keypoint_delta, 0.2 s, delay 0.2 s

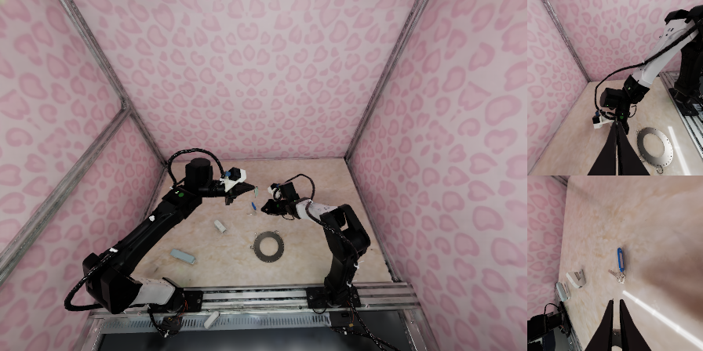R -9 824 462, -72 65 24, 69 68 25, 9. L -54 551 397, 94 27 22, 17 20 -97, 2. Camera 888, -1 77 63, 100 1 0

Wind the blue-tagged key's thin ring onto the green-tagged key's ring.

R497509499505504502499497500 L495496498500499504502501495
